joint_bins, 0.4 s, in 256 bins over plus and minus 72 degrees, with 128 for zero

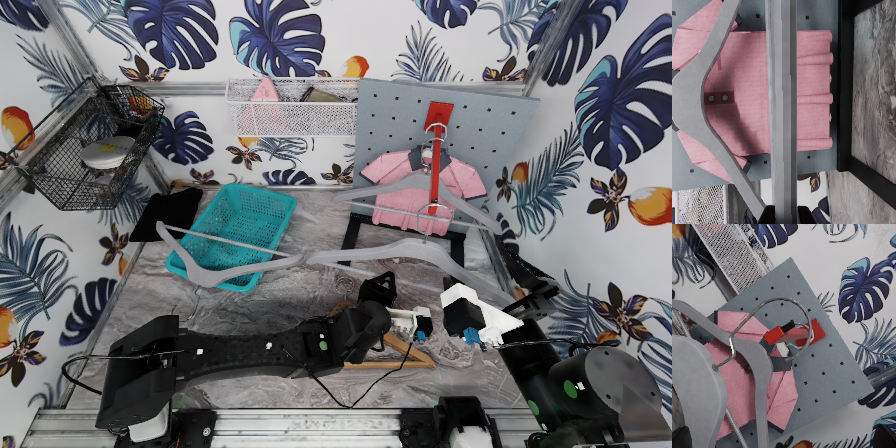R joints 2 22 61 -38 -13 -56, 165 -263 423, 97 25 2, 12 -55 83, 93. L joints -75 109 75 18 -44 76, 256 -175 223, 85 -48 -21, -20 7 -98, 9. Camera -55 -61 798, 63 0 -78, 0 -100 0

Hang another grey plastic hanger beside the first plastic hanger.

128 128 128 128 128 128 255 135 136 139 128 135 130 0
